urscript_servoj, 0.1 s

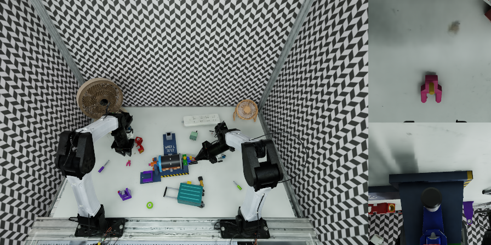R joints 10 105 64 -44 -50 96, 299 -118 83, -10 76 -64, -99 -12 2, 0. L joints -8 115 85 -69 0 -5, 329 256 67, -17 1 -99, -6 -100 0, 28. Camera -114 -60 871, 64 1 -77, 1 -100 -1
servoj([0.1741, 1.8345, 1.1178, -0.7750, -0.8799, 1.6714]) # right
rq_move(255) # right
servoj([-0.1450, 1.9992, 1.4779, -1.2127, 0.0010, -0.0832]) # left
rq_move(179) # left

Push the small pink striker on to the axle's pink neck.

servoj([0.1893, 1.8520, 1.0963, -0.7186, -0.8637, 1.6999]) # right
rq_move(178) # left
